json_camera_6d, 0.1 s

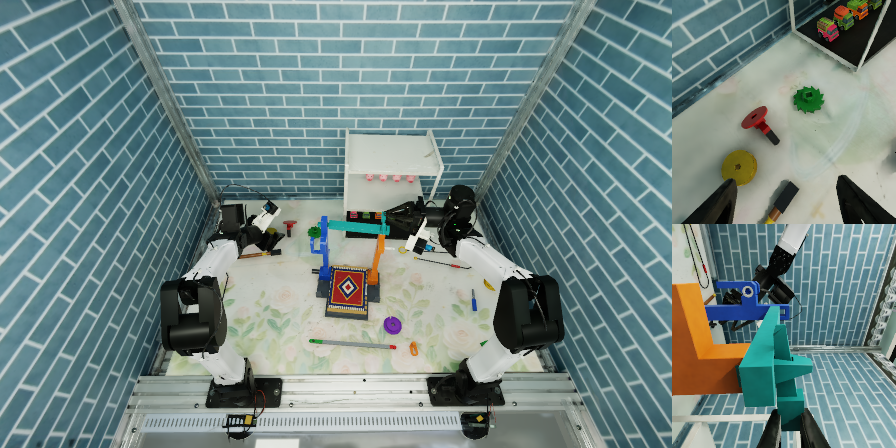R 142 -23 758, -100 -4 2, 1 -61 -79, 15. L -208 20 933, 45 -13 88, 76 58 -30, 70. Camera 892, 0 -63 -78
{"right": {"position": [0.142, -0.023, 0.758], "rotation": [-0.039, 0.788, -0.615, 0.009, -0.615, -0.789], "gripper": 0.015}, "left": {"position": [-0.208, 0.020, 0.933], "rotation": [0.471, -0.807, -0.356, 0.760, 0.576, -0.300], "gripper": 0.070}}

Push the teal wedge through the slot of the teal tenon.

{"right": {"position": [0.142, -0.023, 0.758], "rotation": [-0.039, 0.788, -0.615, 0.009, -0.615, -0.788], "gripper": 0.000}, "left": {"position": [-0.228, 0.020, 0.962], "rotation": [0.427, -0.878, -0.217, 0.827, 0.476, -0.300], "gripper": 0.071}}
